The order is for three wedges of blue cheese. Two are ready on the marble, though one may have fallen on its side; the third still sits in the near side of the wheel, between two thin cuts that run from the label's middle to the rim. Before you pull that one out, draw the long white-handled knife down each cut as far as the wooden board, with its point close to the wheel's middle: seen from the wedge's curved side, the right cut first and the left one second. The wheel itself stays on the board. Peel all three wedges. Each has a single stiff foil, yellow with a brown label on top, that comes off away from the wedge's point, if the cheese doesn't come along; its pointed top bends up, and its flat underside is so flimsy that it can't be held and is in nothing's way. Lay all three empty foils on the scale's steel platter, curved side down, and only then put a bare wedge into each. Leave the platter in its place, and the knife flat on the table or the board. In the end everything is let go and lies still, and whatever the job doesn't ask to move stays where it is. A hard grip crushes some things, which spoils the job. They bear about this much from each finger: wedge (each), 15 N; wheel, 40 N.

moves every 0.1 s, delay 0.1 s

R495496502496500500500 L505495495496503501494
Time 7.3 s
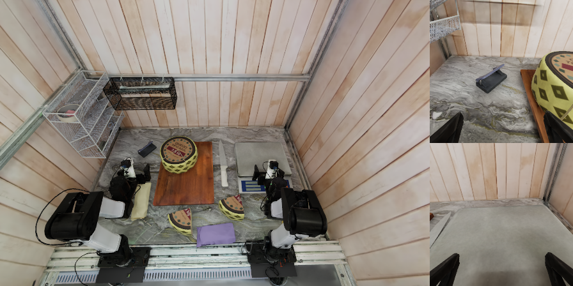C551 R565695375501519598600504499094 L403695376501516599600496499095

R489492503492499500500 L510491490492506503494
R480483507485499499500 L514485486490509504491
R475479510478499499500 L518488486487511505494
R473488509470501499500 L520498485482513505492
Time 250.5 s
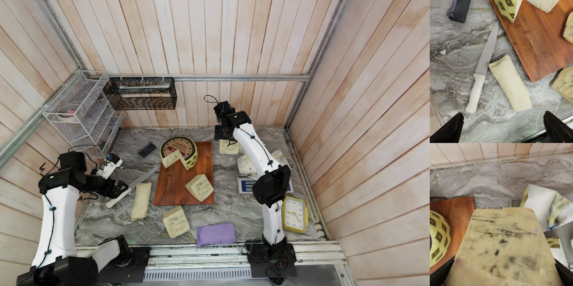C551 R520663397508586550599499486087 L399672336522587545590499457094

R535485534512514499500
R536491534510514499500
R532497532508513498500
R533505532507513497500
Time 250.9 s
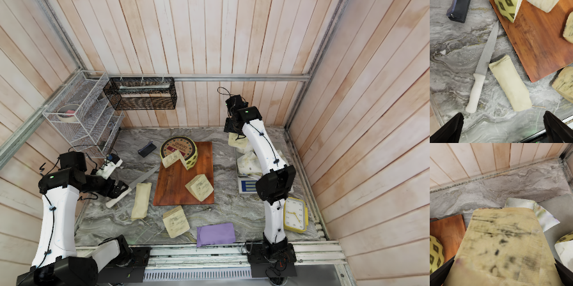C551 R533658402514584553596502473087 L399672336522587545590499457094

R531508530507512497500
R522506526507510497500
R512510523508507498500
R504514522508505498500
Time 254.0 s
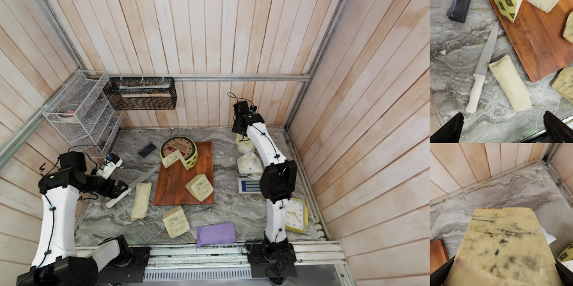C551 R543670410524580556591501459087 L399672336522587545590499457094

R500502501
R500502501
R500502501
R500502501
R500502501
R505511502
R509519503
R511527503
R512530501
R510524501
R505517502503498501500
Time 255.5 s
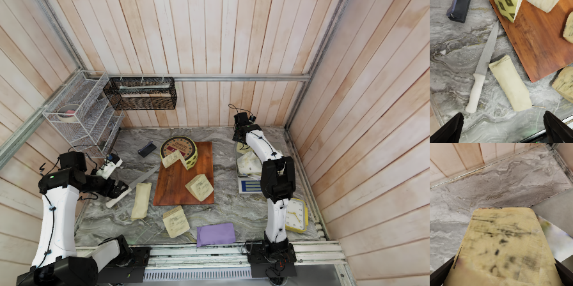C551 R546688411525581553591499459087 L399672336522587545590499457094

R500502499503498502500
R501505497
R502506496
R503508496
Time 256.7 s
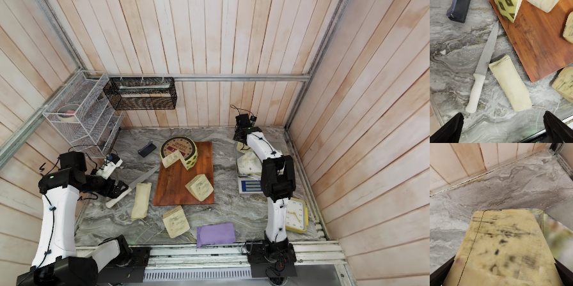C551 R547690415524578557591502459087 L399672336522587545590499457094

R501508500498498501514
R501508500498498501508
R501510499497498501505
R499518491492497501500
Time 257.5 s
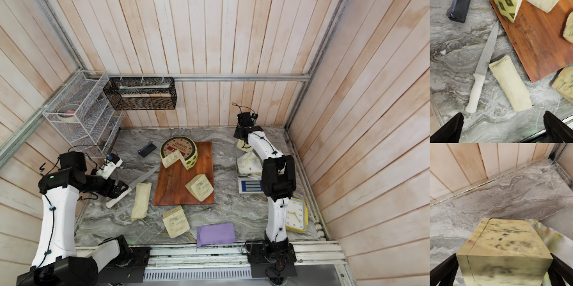C551 R549688418524576560591503459094 L399672336522587545590499457094

R498515493495499500500
R500513495496500500500
R500511496
R502505499
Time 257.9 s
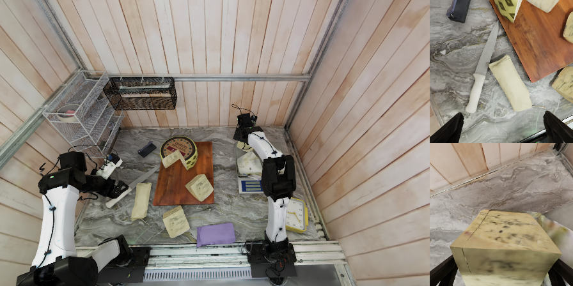C551 R548691416522579557592503461094 L399672336522587545590499457094

hold
R502497501
R502497501
R502497501
R502497501
R502497501
R501497501
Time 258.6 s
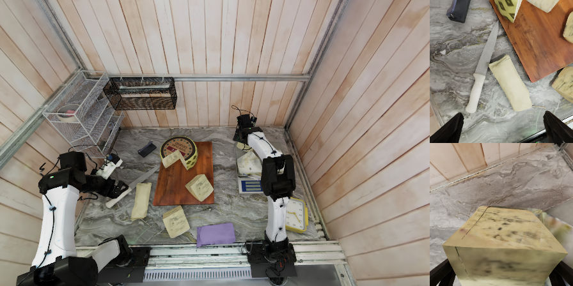C551 R548692415522580556592502461094 L399672336522587545590499457094

R501497501
R501498501
R500498501
R500498501
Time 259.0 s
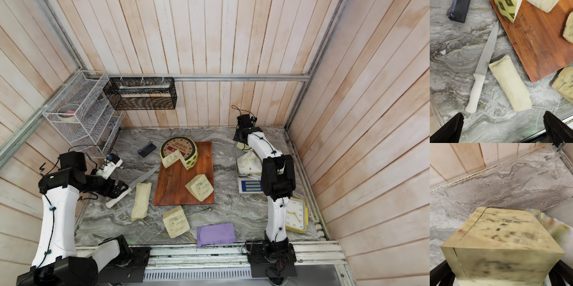C551 R548692415523580556592502460094 L399672336522587545590499457094

R500499504501502500500
R501499507501505500500
R501499507500505500500
R501499506500503500496
hold
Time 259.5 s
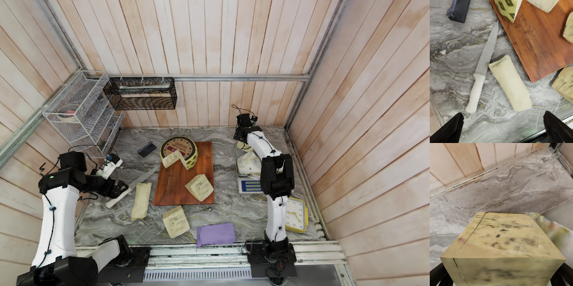C551 R549692417525579556590502457094 L399672336522587545590499457094

hold
hold
hold
hold
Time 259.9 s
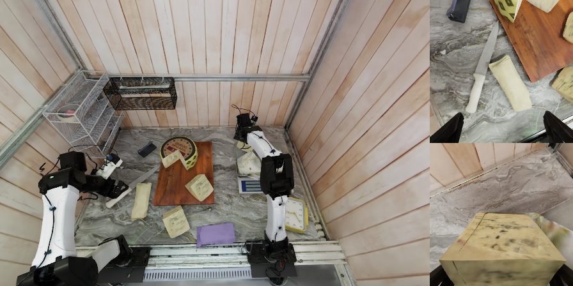C551 R549692417525579556590502456091 L399672336522587545590499457094

hold
R500501500
hold
hold
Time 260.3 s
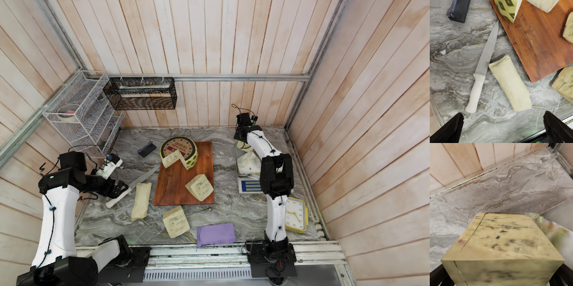C551 R549692417525579555590502456091 L399672336522587545590499457094

hold
R500501500500500500495
R500501500500500500495
R500501500500500500495
hold
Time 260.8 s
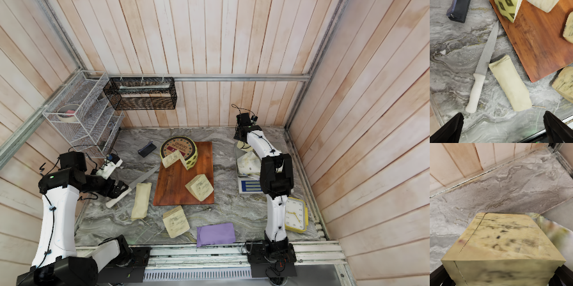C551 R549692417525579556590502456088 L399672336522587545590499457094

hold
hold
R500501500500500500495
R500501500500500500508
hold
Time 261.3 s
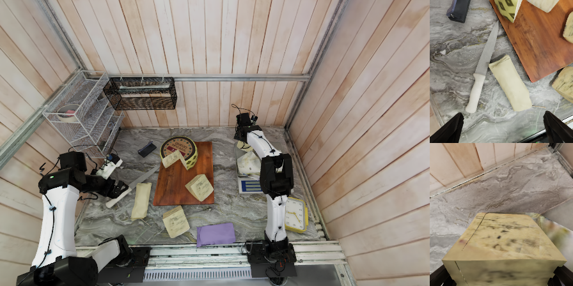C551 R549692417525579556590502456087 L399672336522587545590499457094

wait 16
R500492500
R500483500
R500483500
R500484499
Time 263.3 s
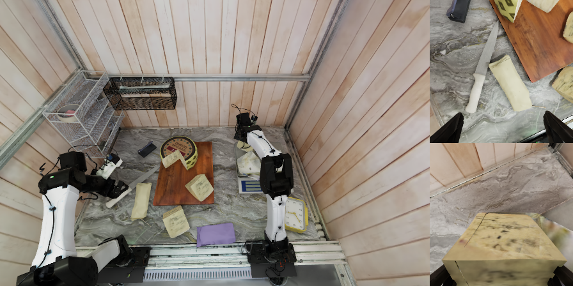C551 R549692417525580555590502456087 L399672336522587545590499457094

R500484499
R500484500
R500484500
R500484500
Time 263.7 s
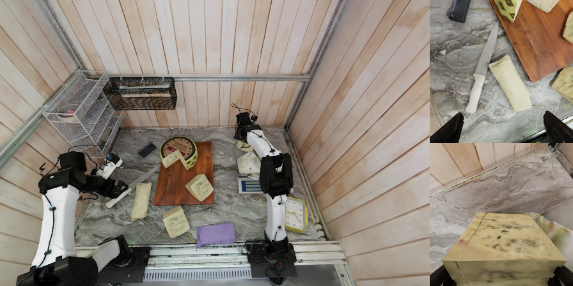C551 R549692417525580554590501456087 L399672336522587545590499457094

R500484501
R500485503503500500500
R500485505504500501500
R499486507505500501500
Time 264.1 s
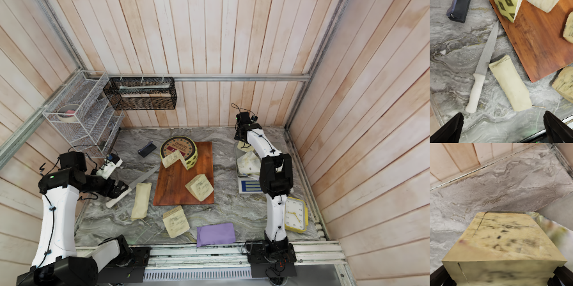C551 R549691415526582551590499456087 L399672336522587545590499457094

R499486508506500501500
R499487508506500501500
R499487508506500501500
R499488508506500501500
R499488508506500501500
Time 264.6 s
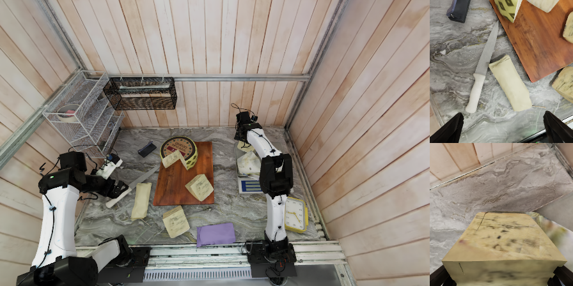C551 R549691415526582551590499456087 L399672336522587545590499457094

R499489506505500501500
R499490504504500500500
R500492502
R501493501
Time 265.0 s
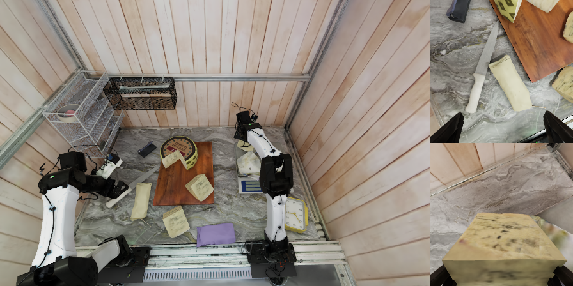C551 R549690417525581554590501456087 L399672336522587545590499457094

R501493500
R501494500
R501494500
R501494499
R501495499
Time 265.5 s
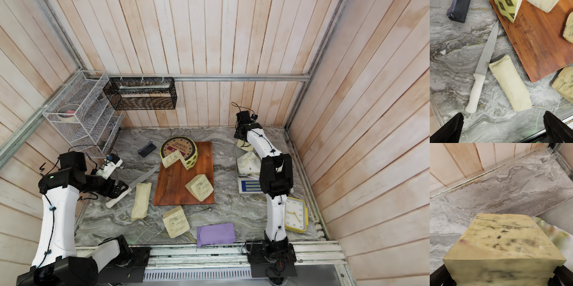C551 R549690417525580554590502456087 L399672336522587545590499457094

R501496499
R501497499
hold
hold
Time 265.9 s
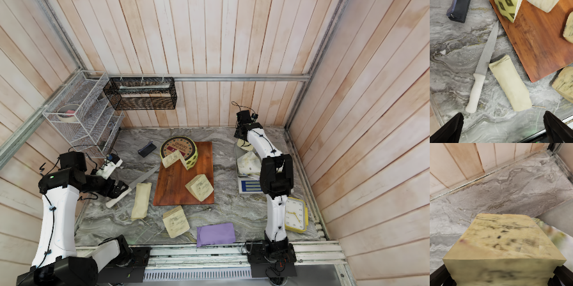C551 R549688417525580555590502457087 L399672336522587545590499457094

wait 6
R504502498499501500500
R507503496
R509503494499502500500
R510504492
R511508491499503500500
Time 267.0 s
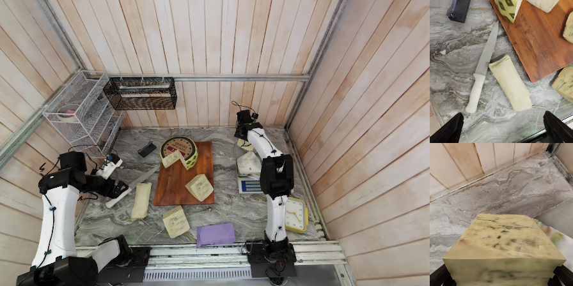C551 R549687417525579556590502456087 L399672336522587545590499457094

R511513492
R508517496
R505518498
R503518499
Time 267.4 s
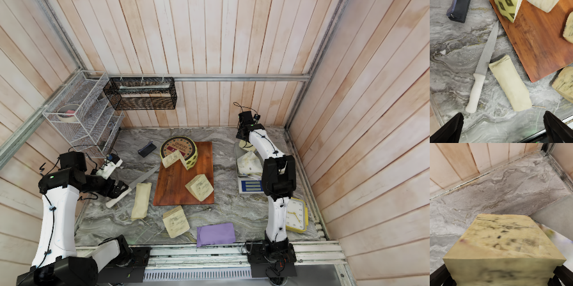C551 R551688415527579555589501455087 L399672336522587545590499457094

R503518499
R503516499
R503514498
R503513498
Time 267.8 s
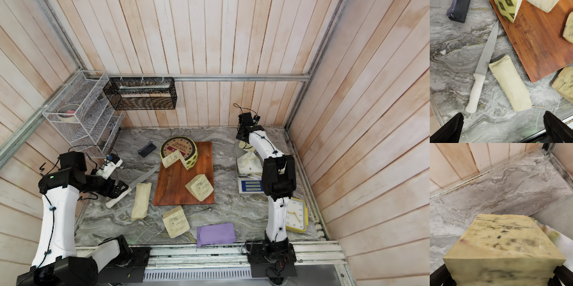C551 R551690415526579556589502455087 L399672336522587545590499457094

R503513497
R503513497
R503513497
R503512496
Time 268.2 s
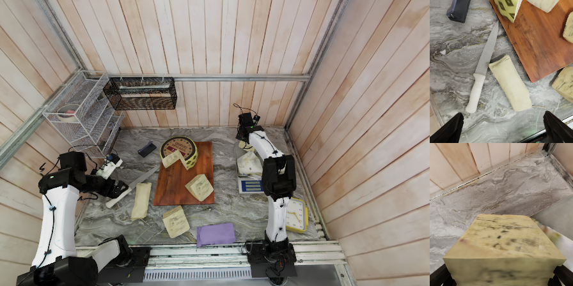C551 R551690416526578557589503455087 L399672336522587545590499457094

R503512495496501500500
R503511494496500500500
R503511494495500500500
R502511494495500500500
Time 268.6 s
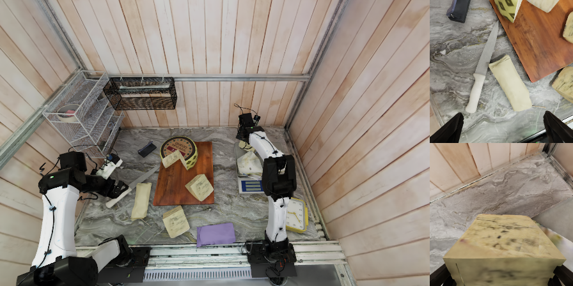C551 R552690416526577558589503455087 L399672336522587545590499457094

R501511494495500500500
R500511494495500500500
R500511494495500500500
R500511494495500500500
R500510494495500500500
R500510494496500500500
R500510494496500500500
R500510495496500500500
R500509495496500500500
R500509496496500500500
R500508496497500500500
R500508496497500500500
R500508496497499500500
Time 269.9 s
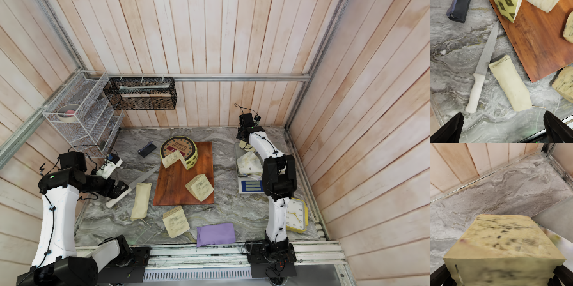C551 R552690416527578557589504454087 L399672336522587545590499457094

R500508496497499500500
R500508497497499500500
R500508497497499500500
R500508497497499500500
R500507497
R500507497
R500507497
R500507497
R500506498
R501505498
R501505498
